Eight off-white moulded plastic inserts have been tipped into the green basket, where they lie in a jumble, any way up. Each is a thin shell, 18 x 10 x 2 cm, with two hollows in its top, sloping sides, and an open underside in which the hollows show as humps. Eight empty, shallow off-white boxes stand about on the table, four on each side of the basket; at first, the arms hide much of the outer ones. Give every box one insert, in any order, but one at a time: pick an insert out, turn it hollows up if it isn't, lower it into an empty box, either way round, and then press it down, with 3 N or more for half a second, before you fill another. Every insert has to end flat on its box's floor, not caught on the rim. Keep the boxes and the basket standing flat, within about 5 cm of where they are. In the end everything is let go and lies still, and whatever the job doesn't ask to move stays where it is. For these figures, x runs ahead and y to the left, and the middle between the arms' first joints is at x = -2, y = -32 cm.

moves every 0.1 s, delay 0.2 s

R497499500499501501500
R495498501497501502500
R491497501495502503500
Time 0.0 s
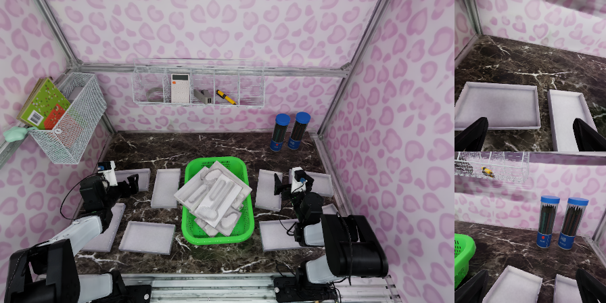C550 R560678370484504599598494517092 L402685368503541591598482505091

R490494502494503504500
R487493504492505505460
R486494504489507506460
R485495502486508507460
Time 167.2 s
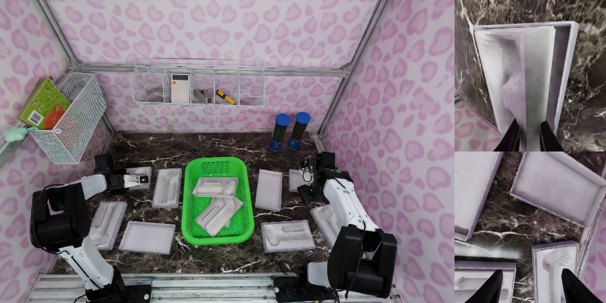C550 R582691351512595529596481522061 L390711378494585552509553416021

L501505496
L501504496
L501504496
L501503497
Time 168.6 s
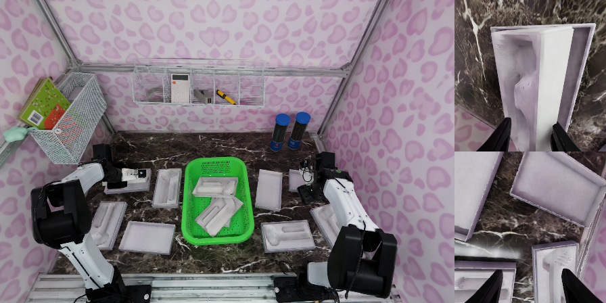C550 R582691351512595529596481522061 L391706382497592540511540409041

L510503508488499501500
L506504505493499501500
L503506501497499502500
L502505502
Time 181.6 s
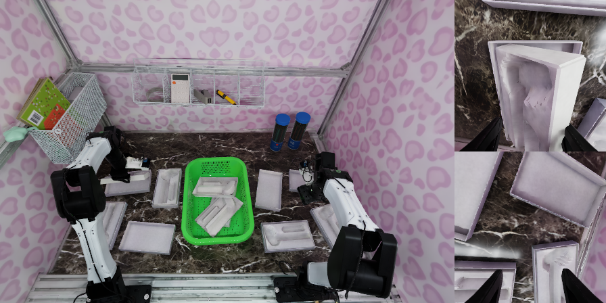C550 R582691351512595529596481523061 L394703381501600508513508401065

L501512496499500500508
L501514496
L501509498
L500508499500500500505
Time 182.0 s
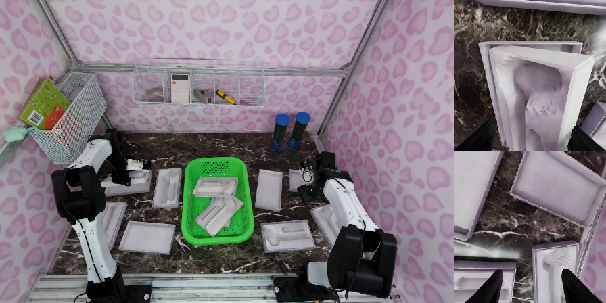C550 R582691351512595529596481523061 L395707380501600507513506401072

L500509499500500500505
L500511497
L501509497
L500506497
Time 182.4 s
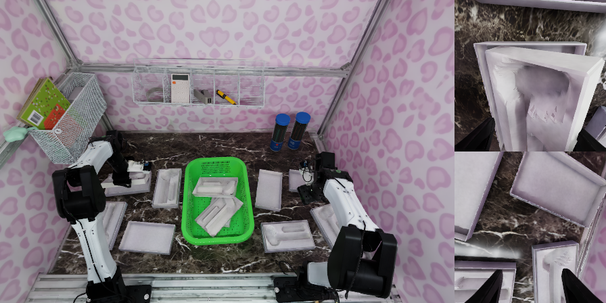C550 R582691351512595529596481523061 L395709380501600507513507401076

L500504498
L500504497
L501504497
L501504497
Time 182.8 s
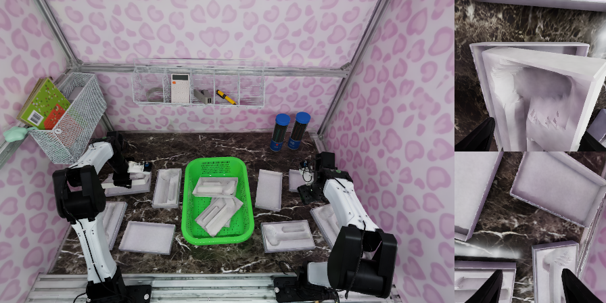C550 R582691351512595529596481523061 L395709380501600508513508401076

L501503497
L500502498
hold
hold
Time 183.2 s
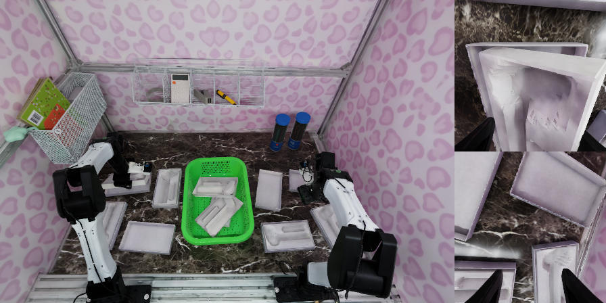C550 R582691351512595529596481523061 L395710380501600507513507401076

hold
L500500497500500500506
L500500495500500500506
L501499493500500500509
L501495495501500500506
L501492495502500500506
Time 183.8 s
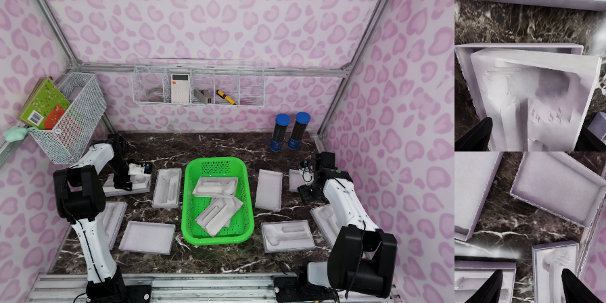C550 R582691351512595529596481523061 L395712377502600505513505401084

L500492495
L500494496
L500495499
L500496501
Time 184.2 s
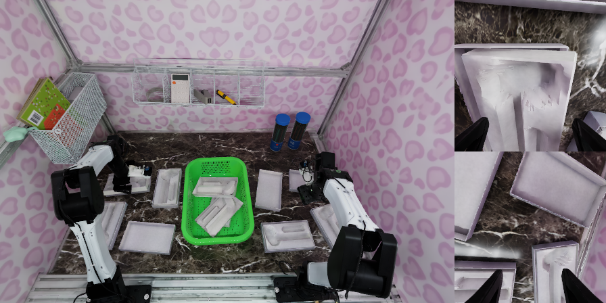C550 R582691351512595529596481523061 L396711375502600505513505401090

L500496501
L501496501
L501497501
L500497501
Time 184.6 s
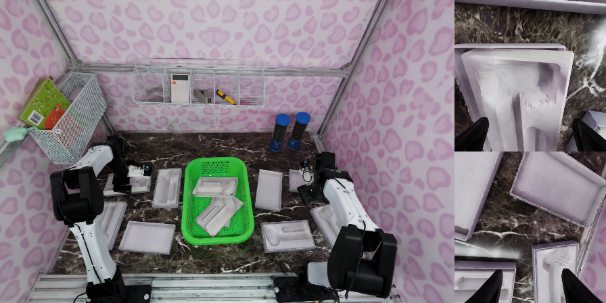C550 R582691351512595529596481523061 L396710375502600506513506401090

L500499500
hold
hold
L500500502501500500488
L500500503502500500488
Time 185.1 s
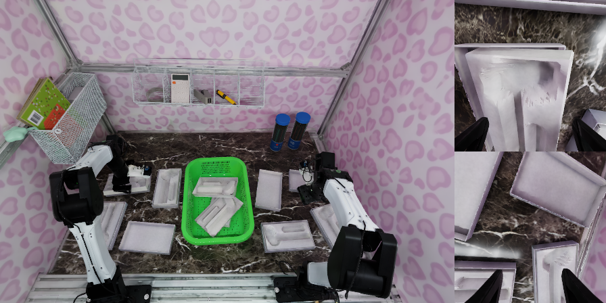C550 R582691351512595529596481523061 L395710376501600507513506401090

L500500505502500500485
L499500506503500500491
L499500506503500501489
L499500507503500501493
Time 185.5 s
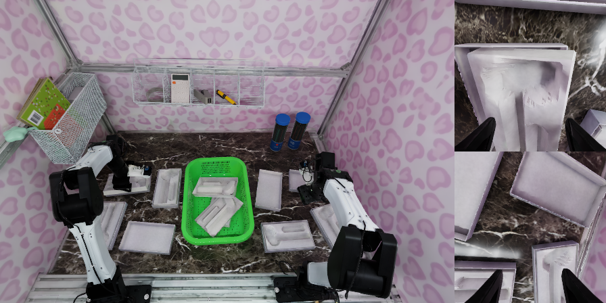C550 R582691351512595529596481523061 L395710376501600508513508401071

L500500506503500500492
L499500506503500500495
L499500505
L500500504
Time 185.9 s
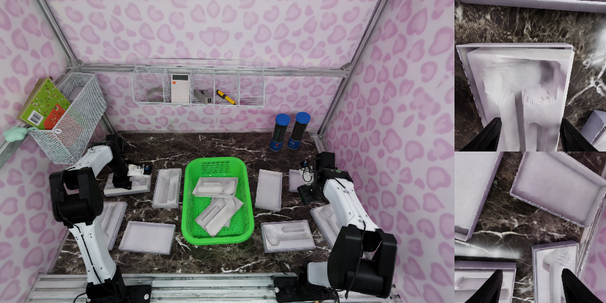C550 R582691351512595529596481523061 L395710377501599510513510401060

L500500503
L500500503
L500500503
L500500502
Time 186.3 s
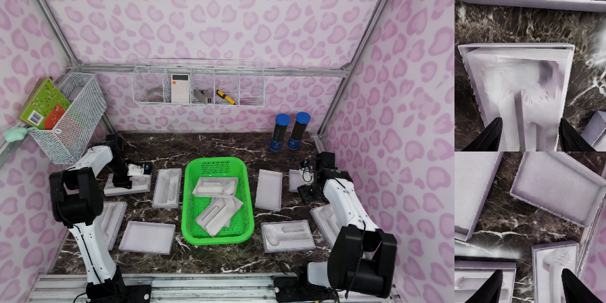C550 R582691351512595529596481523061 L395710378501599511513511401060

hold
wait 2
L500501500500500500492
L500500500500500500492
L500501500499500500495
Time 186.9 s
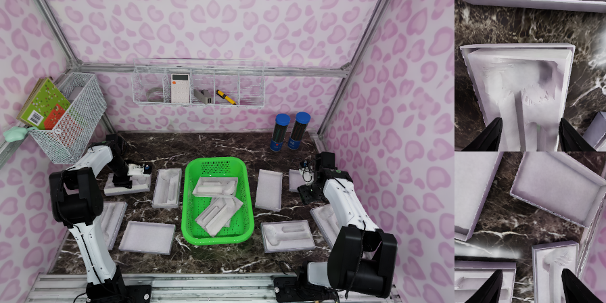C550 R582691351512595529596481523061 L395710378501599512513512401057

hold
hold
hold
L500500499499500500491
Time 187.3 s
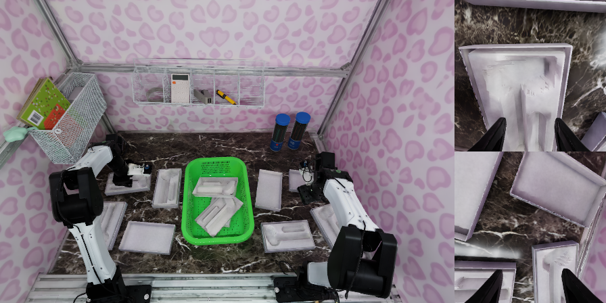C550 R582691351512595529596481523061 L395709379501599512513512402052

L500500499499500500491
L500500499499500500495
hold
hold
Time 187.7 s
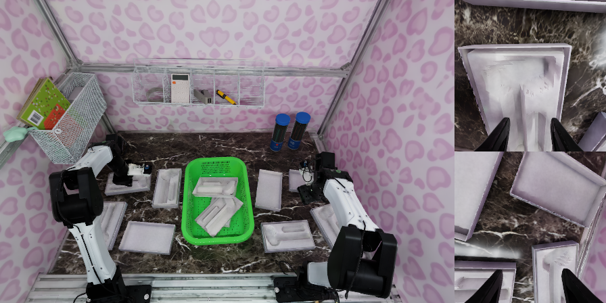C550 R582691351512595529596481523061 L395709378501599512513512401044

hold
hold
hold
hold
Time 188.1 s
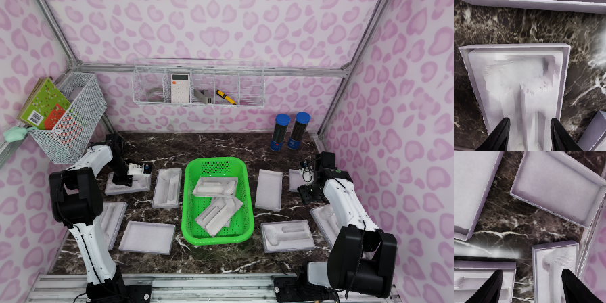C550 R582691351512595529596481523061 L395709378501599512513512401044

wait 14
L503503505502500501500
L505505510505500501500
L503509512506499501500
L502512511506499502500
L502515506504499501500
L502516503
L502516501
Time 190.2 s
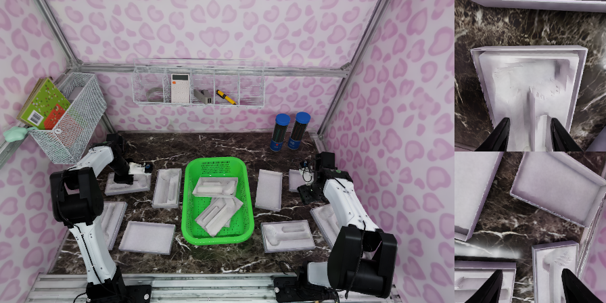C550 R582691351512595529596481523061 L395711382500598517512517402044

L502512500
L502513498
L502516497
L502519497
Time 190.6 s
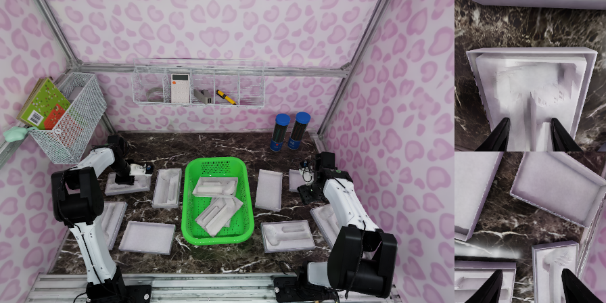C550 R582691351512595529596481523061 L395712382500598518512518402044

L502519497
L502519497
L502519497
L502519497
L502519497
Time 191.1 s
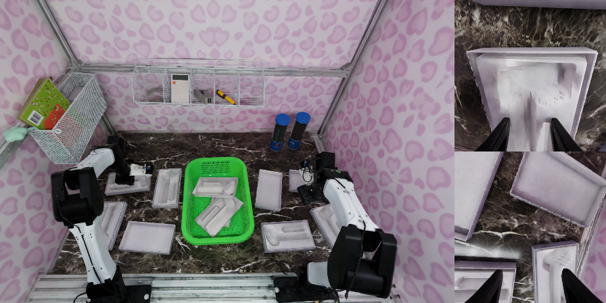C550 R582691351512595529596481523061 L395712382500598519512519402044

L502519497
L502519497
L502519497
L502519497
L502519497
L502519497
L502519497
L502519497
L502519497
L502519497
R491498502499497500500 L503507493496500499500
R481496504498493500500 L503495489493501499500
R467494506496488500500 L503483490493500499500
R459491507494485500500 L502471493494500499500
R448489507493481500463 L513467487497492497500
R441489505491479500463 L525469479498485495500
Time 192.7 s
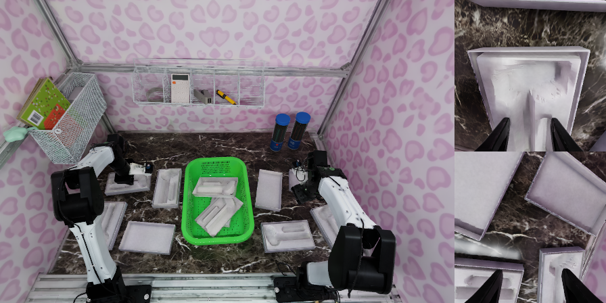C550 R572690353508596527592482535061 L395708382500599516512516402044

R434490503489477500480 L538469469499476493500
R431491502488477499500 L545460468502469492500
R430491501488476499500 L543457471505467492500
R431492498488476499500 L538460474506466492500
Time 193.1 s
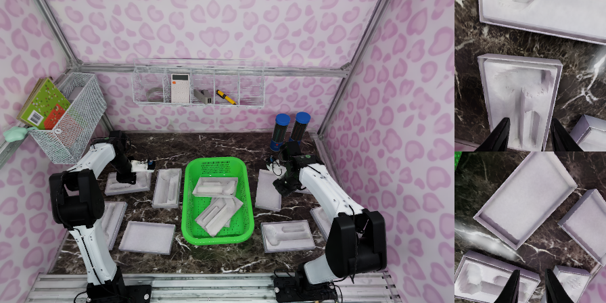C550 R550687358502598522578485560025 L404701376502599513528512405044

R431493497487476499500 L531470476504469493500
R431495496487475499500 L526477478503472493500
R431498494487474498500 L518483483502477495500
R433500491487474498500 L513485486502482496500
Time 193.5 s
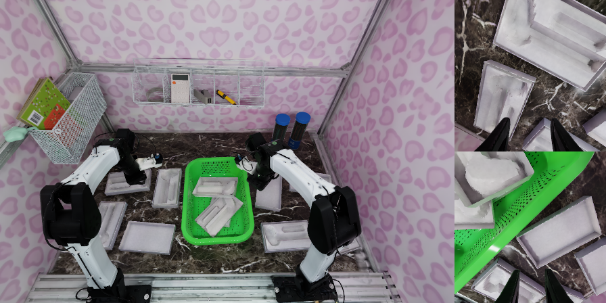C550 R525684361498599513559490580025 L416691369503598519553514416044

R442504489487476498500 L506488491502487498500
R450507489488478498500 L503491493502492499500
R463511488489482498500 L500492494502495500500
R470513488490485498500 L500493495502496500500
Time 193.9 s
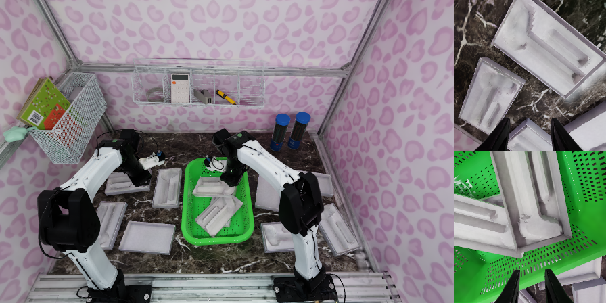C550 R502685361496600505536497593025 L419689367504598519564513424044

R479511488491488498500 L500493495503497500500
R485509490492491498500 L500492496503498500500
R493505491494494499500 L500493498503499501500
R499503491495496499500 L500494501
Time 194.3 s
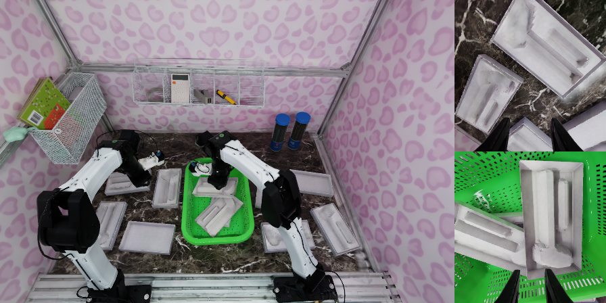C550 R493689361497600499523502597025 L419689366504598519566512426044

R502502491495498499500
R502502492495498499500
R502502492496499499500
R501502493496499499500
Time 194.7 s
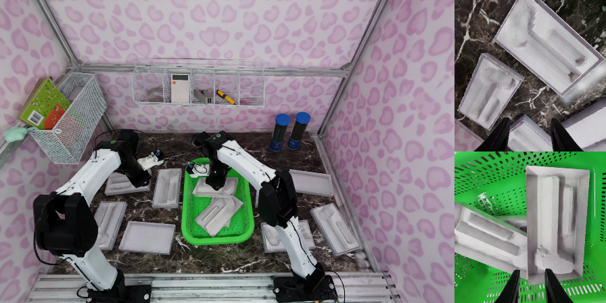C550 R492689360497600498521503598025 L419687366503598521566514426044

R501502495497499499500
R501502496
R500501498
hold
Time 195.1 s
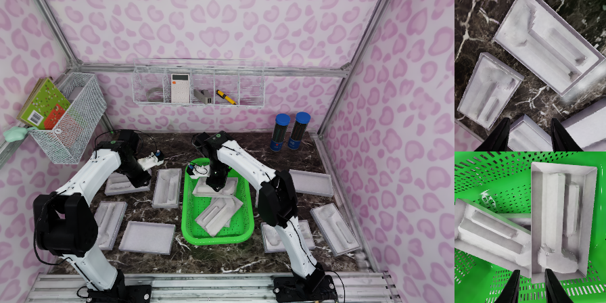C550 R493690359498600495520506598025 L419687366503598521566514426044

hold
hold
hold
hold
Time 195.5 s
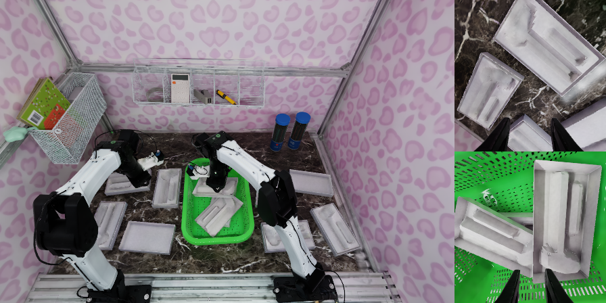C550 R492689358498600494520506598025 L419687366503598521566514426044

R499512502
R498522503500501499500
R498523503
R498525503
R498523503
R498519503501502501500
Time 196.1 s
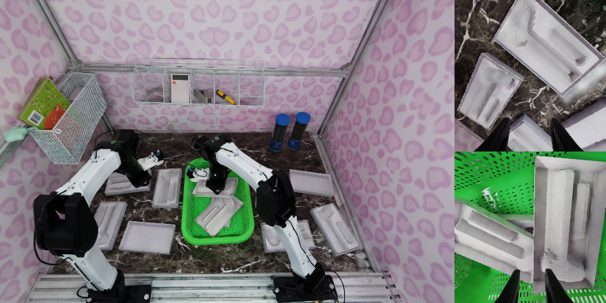C550 R492695358499600493520507598025 L419687366503598521566514426044

R497516503501502502500
R497513503501502502500
R498514501
R498512501
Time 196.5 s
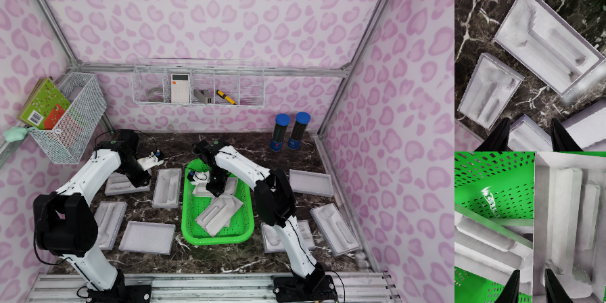C550 R492700358499600492519508598025 L419687366503598521566514426044

R499512501
R499512501
R500513501
R500510501
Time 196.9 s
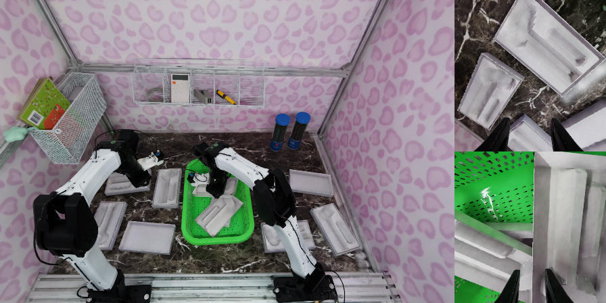C550 R492703358499600492519508598025 L419687366503598521566514426044

R500507501
R500505501
R500504500
R501504500
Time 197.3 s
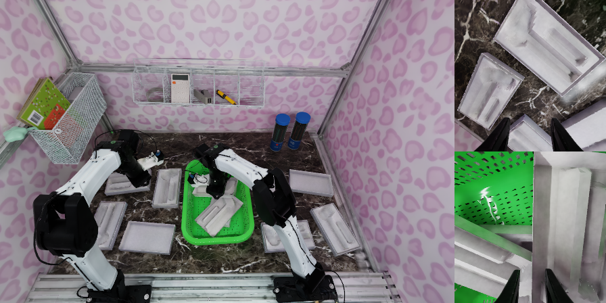C550 R492704359498600493519507598025 L419687366503598521566514426044

R501504500
R501502500
hold
hold
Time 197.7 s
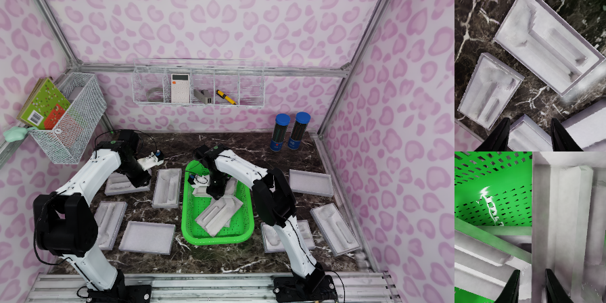C550 R492705358498600493521507598025 L419687366503598521566514426044

hold
hold
R501499500500500500475
R501499499500500500475
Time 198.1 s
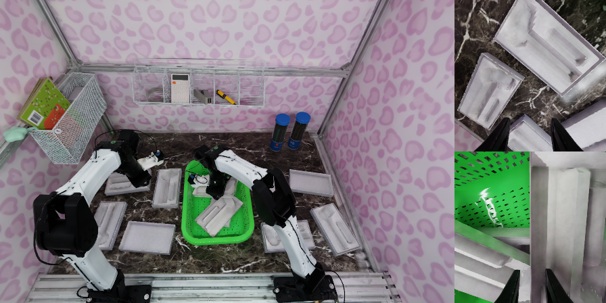C550 R491705359498600493521507598025 L419687366503598521566514426044

R501499499500500500491
R502500498
R502500499
R502499499
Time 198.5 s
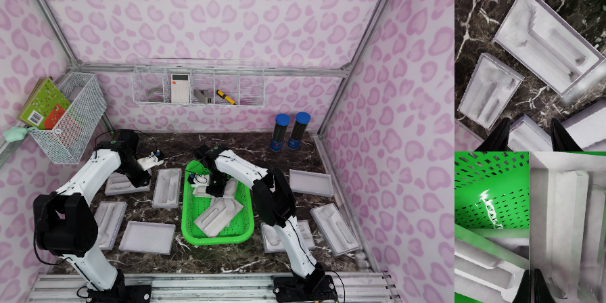C550 R491705359497600494521507598002 L419687366503598521566514426044

R502499499
R502499498
R502499499
R502499499
R501499498
R501499498
R501499499
R502499499
R502499499
R501499499
R501499499
R501499499
R502499499
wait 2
R500494499499500500498 L501499499500499499510
R500488500499501502498 L503498498499497498510
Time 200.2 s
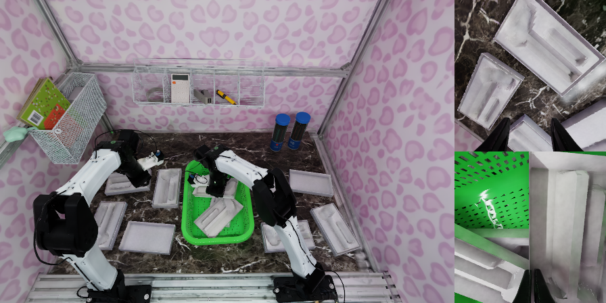C550 R491705359497600494521507598002 L419687366503598521566514426044

R498476502499503504498 L506495496499495497506
R495466504500505508498 L508492494499493495500
R492449505500508513499 L512488492499491494500
R491438505500510517499 L515484490498489492500
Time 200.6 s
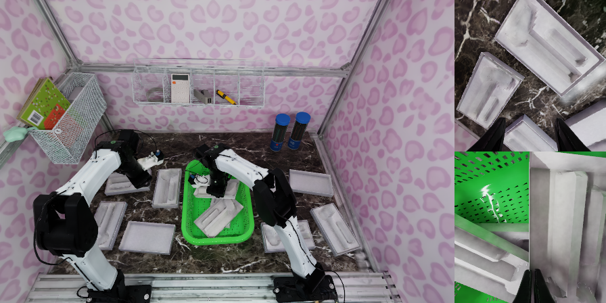C550 R492702357499600491522509597002 L420687366503598521568513428053

R488424502500514522499 L518478488498487491500
R485416498498517526500 L519474487498484490500
R481424491494519528500 L522470486499482488500
R478435487491520530499 L524468484498480487500
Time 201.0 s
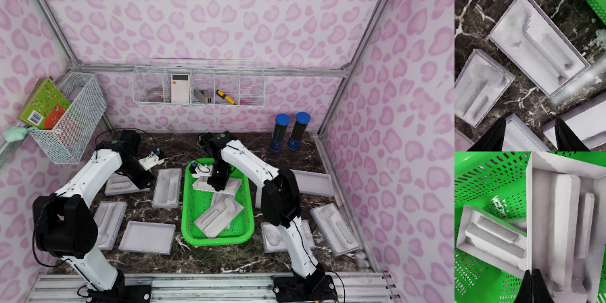C550 R492684356484598488532516593001 L424685363507598518576507435053

R475454483487520530499 L525468482497478486500
R472465484485519530499 L526467482496477485500
R469473488485519531499 L526468481496476485500
R465474493486519533499 L526468481495476485500
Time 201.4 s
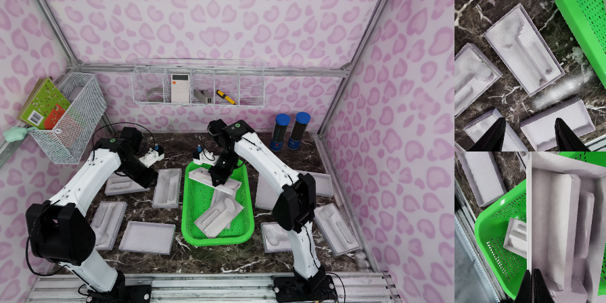C550 R490670348462590480544537582001 L430677358515597519587496450053

R464472495487518534499 L525467481495476485500
R463469498488518535499 L525467482495476485500
R463467501488517535499 L525467482495476485500
R465466503488516534499 L525468481495476485500
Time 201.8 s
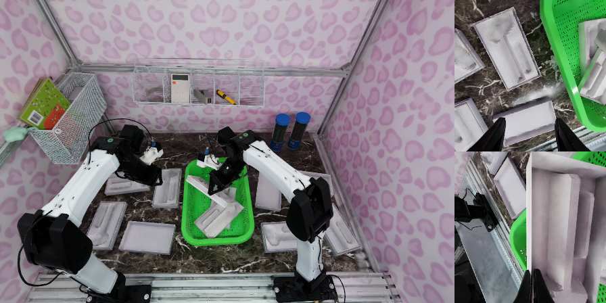C550 R485668340440575472549562561001 L438670353523595519594483471053

R468465505490514532499 L525467482495476485500
R471464506491512531499 L524467482494476485500
R475462506493510530500 L524467484494476485500
R477461506494509528500 L524468484494476485500
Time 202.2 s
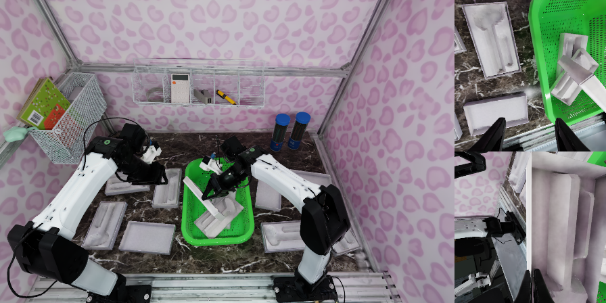C550 R480667335422556471545581536001 L445662348531593520595470492053

R479460505496507527500 L523470484494477486500
R481459505497506526500 L522470485494477486500
R483459505498505525500 L520473487495478487500
R484459505498504524500 L519475489495479487500
